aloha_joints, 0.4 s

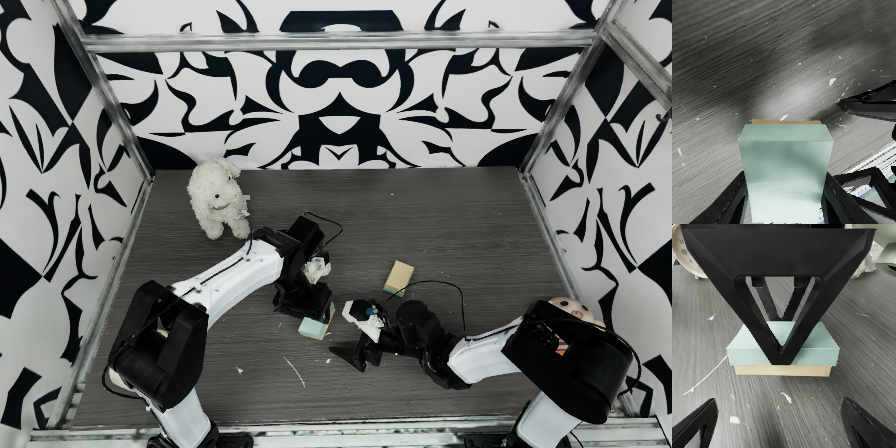R joints 48 98 25 49 -20 -7, 225 29 69, 33 87 -38, 93 -36 -1, 91. L joints -30 100 73 -58 20 -11, 248 89 85, -13 -31 -94, -34 -88 34, 50. Camera -104 56 876, 60 -1 -80, -1 -100 1
[-0.529, 1.745, 1.272, -1.013, 0.342, -0.188, 0.55, 0.834, 1.708, 0.434, 0.859, -0.344, -0.126, 1.00]

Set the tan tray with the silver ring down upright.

[-0.528, 1.745, 1.272, -1.014, 0.343, -0.188, 0.52, 0.838, 1.716, 0.432, 0.894, -0.334, -0.116, 1.00]
